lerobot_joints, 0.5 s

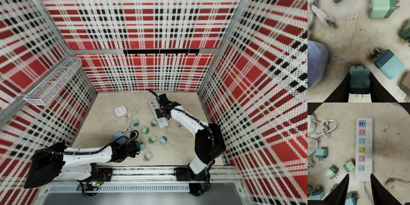R joints 27 98 76 -39 3 6, 379 -118 141, 45 18 -88, 35 -94 -2, 50. L joints -66 81 33 -25 -20 -49, 158 89 24, 43 -11 -90, -26 -97 0, 39. Camera -53 -67 796, 64 0 -77, -1 -100 -1
{"right_j1.pos": 27.5, "right_j2.pos": 97.8, "right_j3.pos": 75.8, "right_j4.pos": -39.5, "right_j5.pos": 2.6, "right_j6.pos": 6.0, "right_grip.pos": 52, "left_j1.pos": -66.1, "left_j2.pos": 81.4, "left_j3.pos": 33.5, "left_j4.pos": -24.9, "left_j5.pos": -20.2, "left_j6.pos": -48.8, "left_grip.pos": 41}

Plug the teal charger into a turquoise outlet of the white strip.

{"right_j1.pos": 27.2, "right_j2.pos": 100.3, "right_j3.pos": 83.0, "right_j4.pos": -48.3, "right_j5.pos": -6.4, "right_j6.pos": 5.6, "right_grip.pos": 52, "left_j1.pos": -65.9, "left_j2.pos": 65.3, "left_j3.pos": 32.8, "left_j4.pos": -27.4, "left_j5.pos": -22.3, "left_j6.pos": -45.3, "left_grip.pos": 0}
